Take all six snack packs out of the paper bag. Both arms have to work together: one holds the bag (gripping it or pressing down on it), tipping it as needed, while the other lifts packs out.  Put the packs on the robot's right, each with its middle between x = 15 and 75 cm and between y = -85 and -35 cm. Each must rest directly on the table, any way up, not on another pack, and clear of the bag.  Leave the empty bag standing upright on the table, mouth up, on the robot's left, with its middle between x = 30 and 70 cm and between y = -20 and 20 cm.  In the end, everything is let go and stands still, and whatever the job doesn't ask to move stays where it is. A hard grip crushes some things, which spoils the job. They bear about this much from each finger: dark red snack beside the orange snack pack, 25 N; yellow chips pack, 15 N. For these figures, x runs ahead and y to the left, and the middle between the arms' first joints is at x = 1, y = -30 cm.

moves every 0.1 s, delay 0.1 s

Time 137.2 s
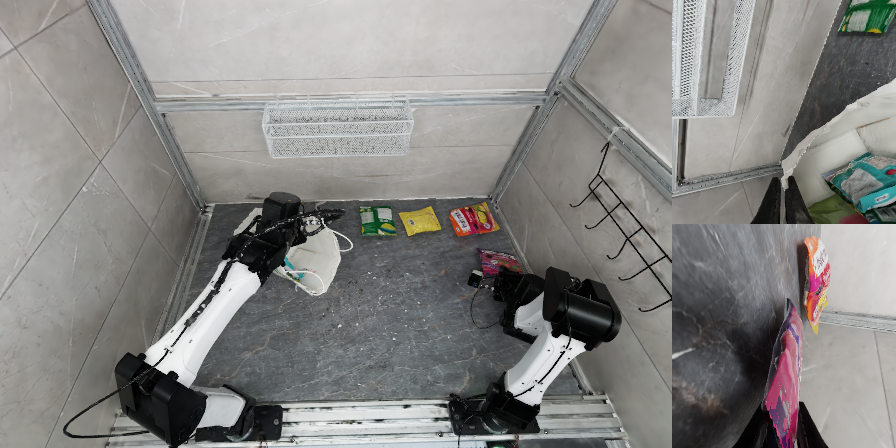C550 R626721384518534592504406534020 L467649382500555584531580448003

R492492506505495500500
R492492506505495500500
R492492506505495500500
R492492506505495500500
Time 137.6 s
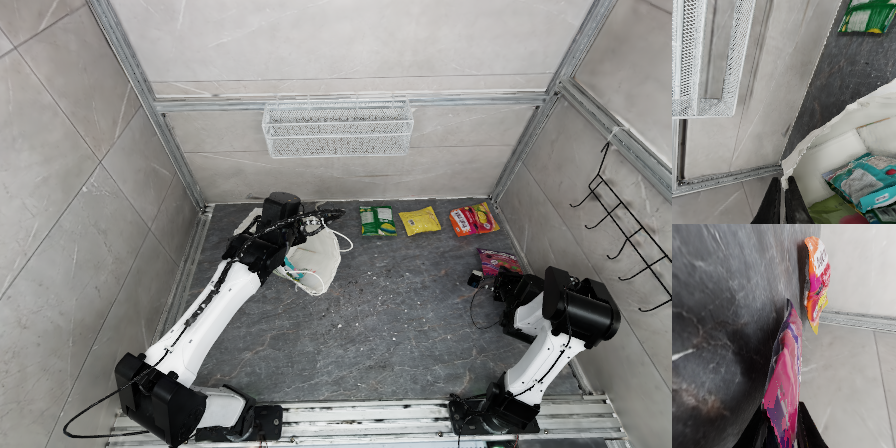C550 R626721384518534592503406534020 L467649382500555584531580448003

R493492505504495500500
R493492505504495500500
R494492504504496500500
R496493504503498500500
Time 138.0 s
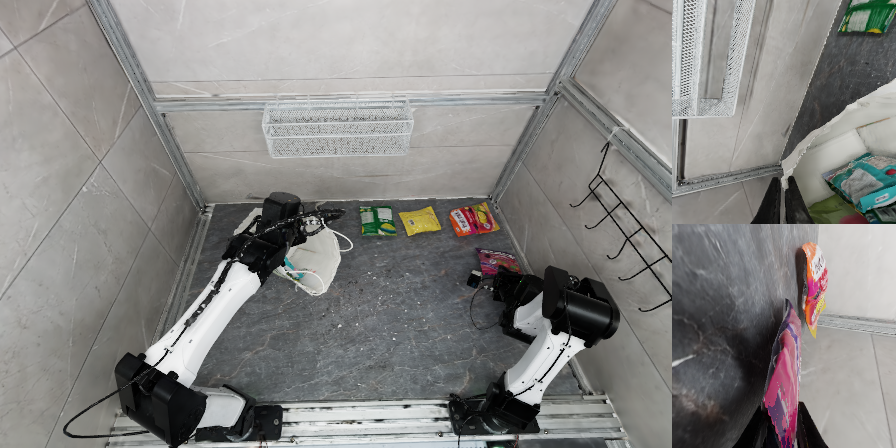C550 R625721385516533593503406533020 L467649382500555584531580448003

R499494503
R500495502
R502496501
R502497501
